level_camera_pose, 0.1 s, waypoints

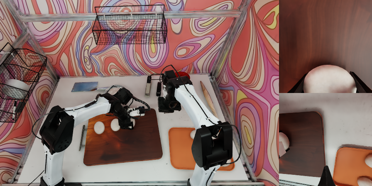R 104 694 442, -14 98 13, 99 14 3, 0. L -82 805 444, 31 95 6, 18 0 -98, 68. Camera 854, -3 78 63, 100 4 0
R526673361486598513599514503000 L479701361531595506518500402068

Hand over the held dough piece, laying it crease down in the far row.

R526679358494600505600505504000 L480700361532595505519498402027
